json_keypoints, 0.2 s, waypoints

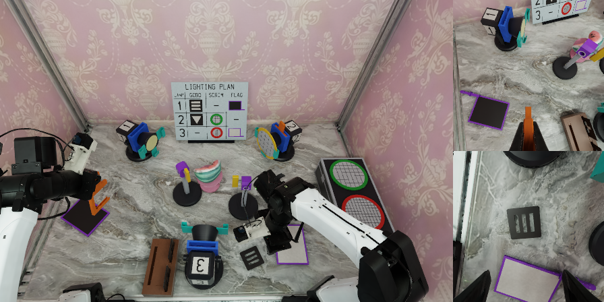R 172 -166 101, -9 17 -98, 96 29 -4, 76. L 268 293 282, 62 -18 -76, -27 -96 0, 8. Camera -127 -39 879, 63 -1 -77, -1 -100 1
{"right": {"points": [183.6, -185.6, 218.9, 126.7, -179.6, 103.1, 218.2, -151.8, 99.2]}, "left": {"points": [193.0, 313.8, 373.8, 264.2, 279.5, 282.5, 271.6, 306.2, 282.4]}}

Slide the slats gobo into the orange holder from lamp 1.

{"right": {"points": [179.1, -190.7, 192.1, 123.4, -180.2, 75.9, 212.2, -143.3, 76.5]}, "left": {"points": [193.5, 313.3, 374.3, 265.4, 283.2, 282.5, 270.6, 302.5, 282.5]}}
